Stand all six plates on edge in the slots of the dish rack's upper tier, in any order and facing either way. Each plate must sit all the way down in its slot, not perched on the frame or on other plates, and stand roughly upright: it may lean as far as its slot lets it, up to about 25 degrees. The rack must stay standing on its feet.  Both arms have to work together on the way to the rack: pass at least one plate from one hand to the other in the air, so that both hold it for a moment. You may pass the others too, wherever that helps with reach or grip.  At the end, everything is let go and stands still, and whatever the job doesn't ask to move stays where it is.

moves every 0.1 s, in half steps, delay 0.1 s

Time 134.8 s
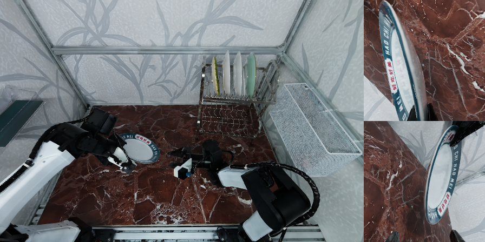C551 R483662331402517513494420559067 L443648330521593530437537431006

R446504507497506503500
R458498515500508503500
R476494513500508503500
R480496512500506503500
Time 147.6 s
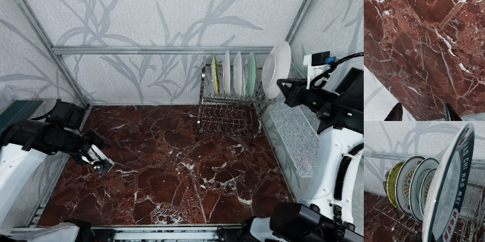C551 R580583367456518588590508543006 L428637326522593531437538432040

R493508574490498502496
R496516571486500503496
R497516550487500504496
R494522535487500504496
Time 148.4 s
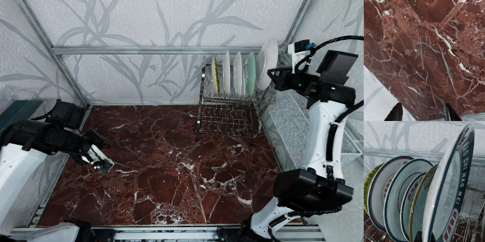C551 R581588384457526586590513541006 L428637326522593531437538432040

R489510514496496501496
R487508510
R486504512497496500496
R486502512
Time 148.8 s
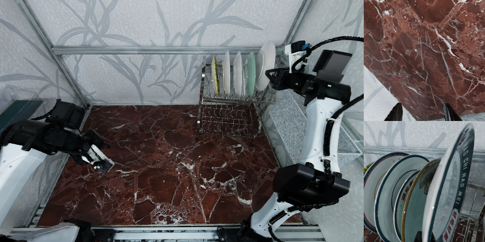C551 R581591386457529586590514540006 L428637326522593531437538432040

R486500512499494501496
R486498506
R486496500
R484494496
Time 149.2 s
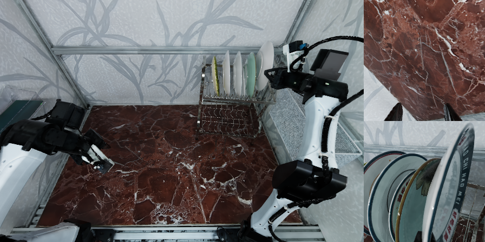C551 R582592388457530585590515540006 L428637326522593531437538432040

R483492495
R484490496
R484490496
R486490495
R487492496
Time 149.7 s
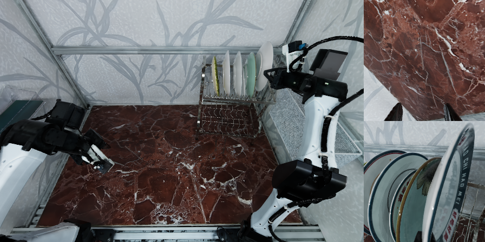C551 R581592388457530585590515540006 L428637326522593531437538432040

R490494496
R493494496
R496494496
R497496497
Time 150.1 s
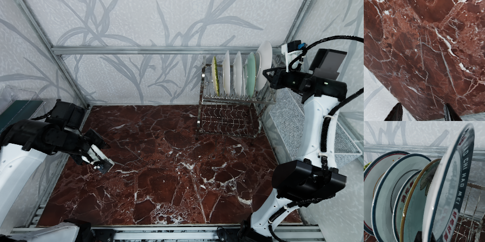C551 R580592388455530584589516542006 L428637326522593531437538432040

R499496499
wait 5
R500502494500502500496
R498506490499504499496
R497510486
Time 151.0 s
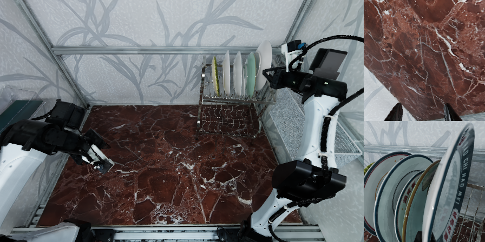C551 R580592388455529584589516542006 L428637326522593531437538432040

R495512482500506497496
R495502482504506496496
R498494484508506494496
R503490491510506493496
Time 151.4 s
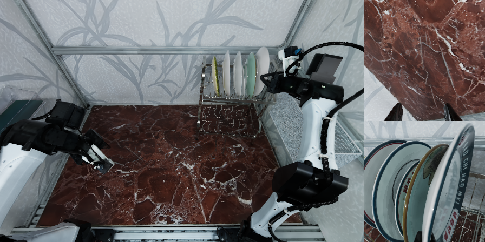C551 R578596386454532583589519542006 L428637326522593531437538432040

R504496496510506493496
R507502498508506494496
R507508498507506496496
R504506499507506496496
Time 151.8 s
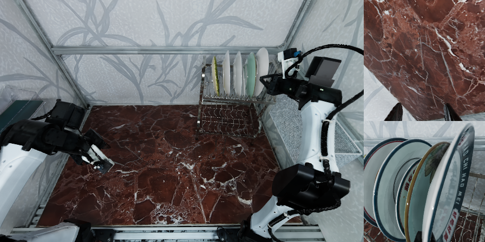C551 R578598386455531583589518542006 L428637326522593531437538432040

R506502497507506496496
R506498497508506494496
R504500496508504494496
R504502496507504496496
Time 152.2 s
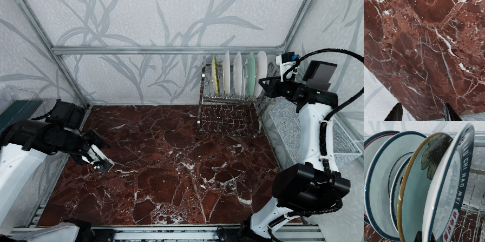C551 R579601386455531584589517541006 L428637326522593531437538432040

R504506496507504496496
R504504496506504497496
R504508496504504496496
R503510494
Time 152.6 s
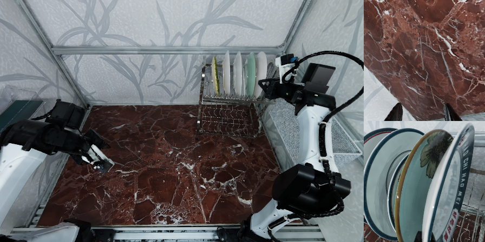C551 R579602386456531584590516541006 L428637326522593531437538432040

R503516494
R503518494
R503520494
R503520494
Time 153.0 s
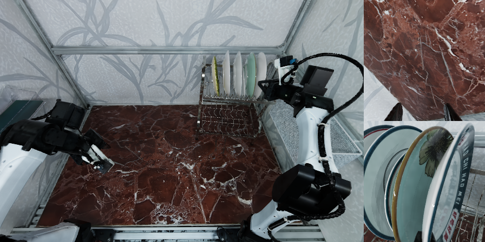C551 R579604387456529585590513541006 L428637326522593531437538432040

R501524493
R503530491
R503534491496504501496
R504538493494504503496
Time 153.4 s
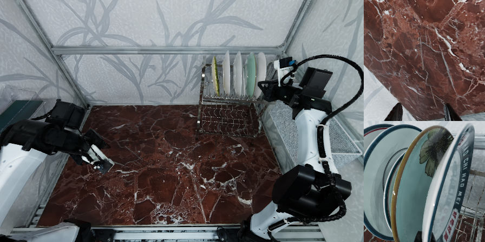C551 R579604387457528586590511542006 L428637326522593531437538432040

R504540493493504504496
R503540494490504504496
R503538494489504506496
R504536493487504507496
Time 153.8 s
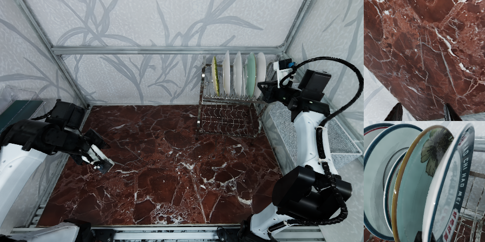C551 R579605386457526586590509542006 L428637326522593531437538432040

R504536493487504507496
R503536494487504507496
R503538494487504507496
R506536494486504506496
R504534496486504506496
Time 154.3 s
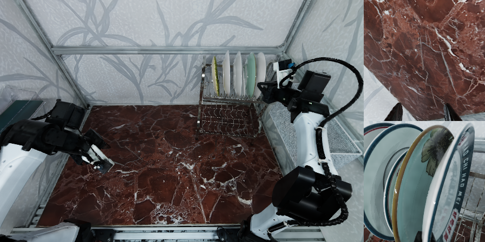C551 R579605386457525587590508542006 L428637326522593531437538432040

R504534496485504507496
R501534496485502507496
R503532497485504507496
R500500500500500500496
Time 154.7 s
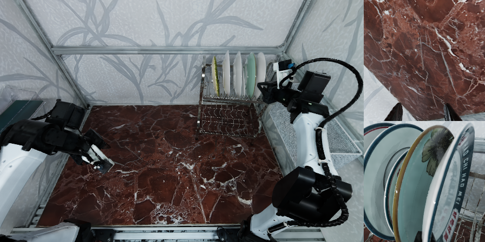C551 R579605386457525587590508542006 L428637326522593531437538432040

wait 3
R500500500500500500536
R500500500500500500536
R501496501501500499524
R497484503506498497500
R494482503508498497500
